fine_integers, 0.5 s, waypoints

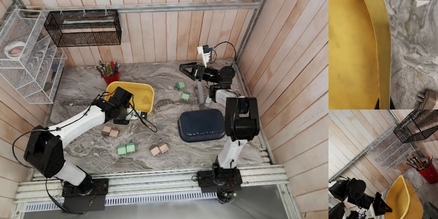R 408 -162 312, 27 95 14, 76 -12 -64, 92. L 310 111 111, 44 -12 -89, -87 18 -46, 5. Camera -188 -47 948, 52 -3 -85, -7 -100 -1
40772,-16179,31237,-14339,-4417,-9340,9196,31028,11090,11105,-17710,21853,-5584,463

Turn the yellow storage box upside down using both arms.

41394,-14409,28925,-14273,-4364,-9343,9308,36540,6846,17977,-14482,20849,-9544,0
